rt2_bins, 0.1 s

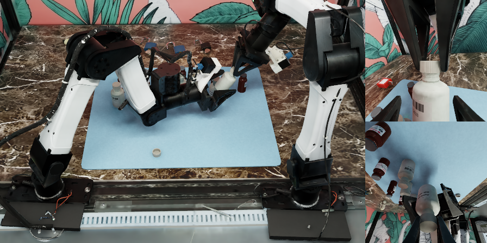R 298 -148 163, -3 47 -88, -99 -11 -2, 22. L 302 -122 109, 45 -89 -3, -88 -43 -20, 69. Camera -576 -33 862, 69 2 -72, 3 -100 0

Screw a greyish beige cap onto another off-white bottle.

0 128 128 128 128 128 128 255 128 128 128 128 128 128 62
